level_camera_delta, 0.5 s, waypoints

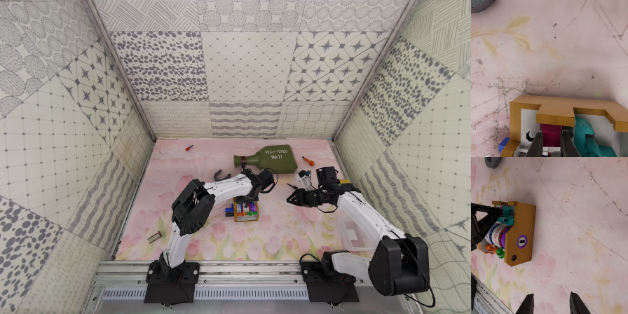R 245 756 378, -60 76 25, 80 58 17, 31. L 36 822 428, -16 93 33, 99 13 10, 16. Camera 882, 0 77 63, 100 0 0

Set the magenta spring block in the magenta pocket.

R500500500500500500499 L496501503492501492484
